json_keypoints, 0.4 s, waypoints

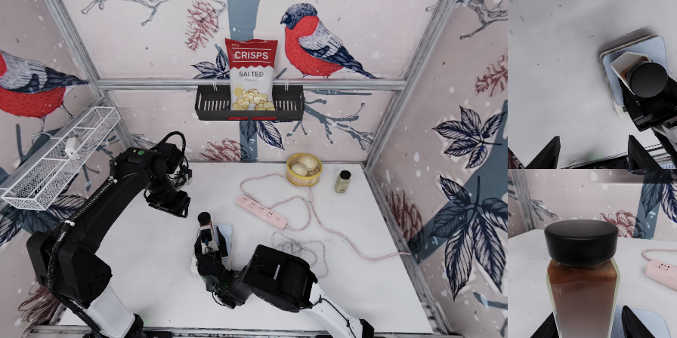R 318 133 67, 97 25 -6, 26 -97 3, 55. L 315 220 199, 9 -4 -100, -34 -94 1, 60. Camera -88 -37 802, 70 2 -71, 2 -100 -1
{"right": {"points": [202.1, 102.8, 74.3, 308.3, 169.7, 65.8, 327.5, 97.0, 67.7]}, "left": {"points": [304.8, 224.5, 318.7, 301.4, 182.3, 199.5, 328.7, 258.0, 199.0]}}

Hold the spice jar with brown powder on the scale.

{"right": {"points": [199.9, 105.1, 82.7, 312.0, 150.1, 79.4, 319.5, 122.3, 80.0]}, "left": {"points": [323.9, 178.9, 309.7, 316.7, 138.3, 190.2, 343.9, 213.3, 189.7]}}
